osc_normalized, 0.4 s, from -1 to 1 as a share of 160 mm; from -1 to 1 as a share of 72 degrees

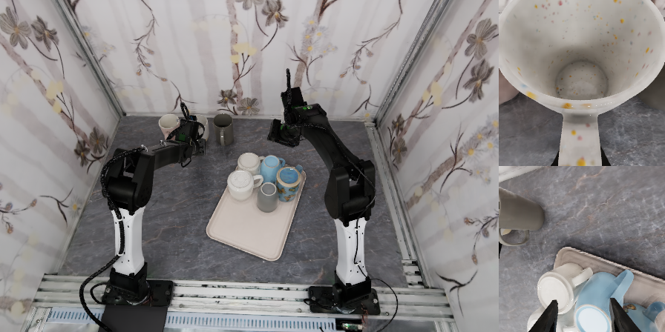R 489 -103 168, 36 33 -87, -3 -93 -36, 47. L 549 209 47, 68 1 -74, 0 -100 -2, 15. Camera -142 -36 921, 56 2 -83, 4 -100 0

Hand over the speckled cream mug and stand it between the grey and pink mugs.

[-0.204, -0.306, 0.017, -0.109, 0.210, -0.287, 0.00, -0.087, 0.002, -0.219, 0.004, 0.067, -0.003, 1.00]
